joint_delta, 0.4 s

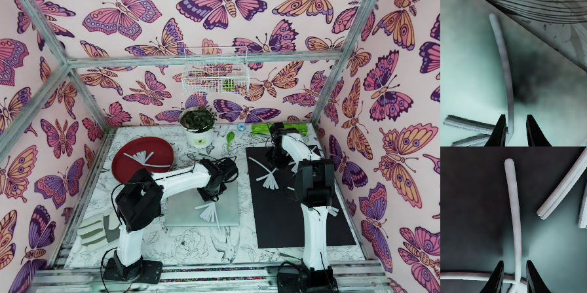R joints 10 135 114 -64 4 49, 472 -232 26, 8 -5 -100, -63 -78 -2, 23. L joints -45 115 83 -54 -12 -81, 301 54 41, 19 9 -98, 60 -80 5, 23. Camera -102 -29 881, 62 6 -78, 8 -100 -2

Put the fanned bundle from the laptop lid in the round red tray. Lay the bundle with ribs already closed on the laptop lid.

R500507482514499500487 L499522487508499493488
